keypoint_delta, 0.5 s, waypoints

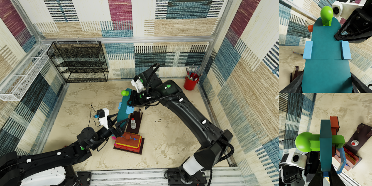R -57 557 392, -68 71 20, 73 62 29, 10. L -97 626 351, 70 -4 71, 63 -44 -64, 78. Camera 881, -1 77 63, 100 2 0

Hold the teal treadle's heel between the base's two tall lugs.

R500501499509507504494495498 L492500492510494490491508509
